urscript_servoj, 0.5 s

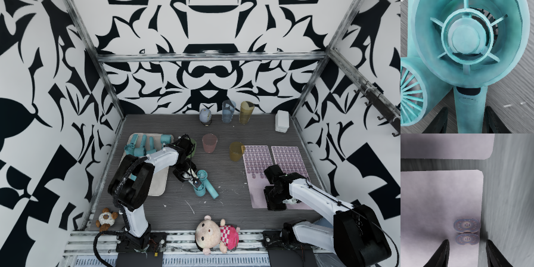R joints 16 69 30 -51 0 105, 147 -263 19, 0 0 -100, -100 -1 0, 41. L joints -28 103 64 -42 15 112, 282 112 29, -1 -28 -96, -64 74 -21, 44. Camera -119 66 887, 62 -1 -78, -1 -100 0
servoj([0.2824, 1.1959, 0.5233, -0.8904, 0.0021, 1.8343]) # right
rq_move(139) # right
servoj([-0.4864, 1.8061, 1.1132, -0.7358, 0.2559, 1.9528]) # left
rq_move(132) # left

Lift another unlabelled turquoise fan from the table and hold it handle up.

rq_move(138) # right
servoj([-0.4935, 1.8296, 1.1089, -0.7331, 0.2601, 1.9374]) # left
rq_move(138) # left
